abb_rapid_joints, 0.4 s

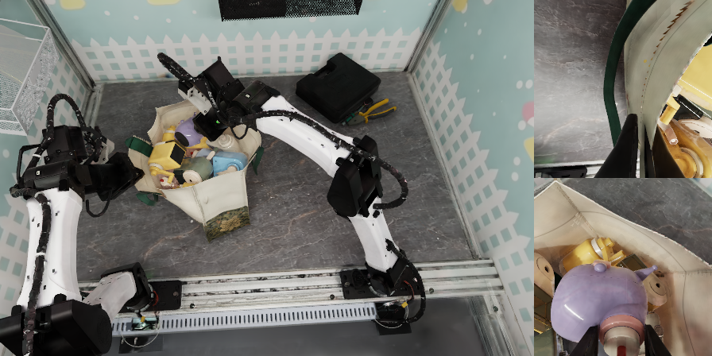R joints 48 124 125 -48 -3 -2, 375 129 210, 39 53 -75, 79 -62 -3, 34. L joints 11 58 58 -61 27 -20, 246 281 193, 51 -34 -79, 29 -80 53, 3. Camera -158 1 873, 49 -3 -87, -6 -100 0
T_ROB_R: MoveAbsJ [47.6,124.5,124.7,-48.1,-3.3,-2.4], vmax, fine, tool0;
T_ROB_R: g_MoveTo 33.7;
T_ROB_L: MoveAbsJ [11.1,58.4,57.6,-60.8,27.1,-19.8], vmax, fine, tool0;
T_ROB_L: g_MoveTo 3.3;

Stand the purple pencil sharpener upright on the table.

T_ROB_R: MoveAbsJ [46.5,115.8,128.0,-53.5,1.2,-6.1], vmax, fine, tool0;
T_ROB_R: g_MoveTo 0.0;
T_ROB_L: MoveAbsJ [11.3,58.8,57.4,-61.8,26.1,-18.9], vmax, fine, tool0;
T_ROB_L: g_MoveTo 0.0;
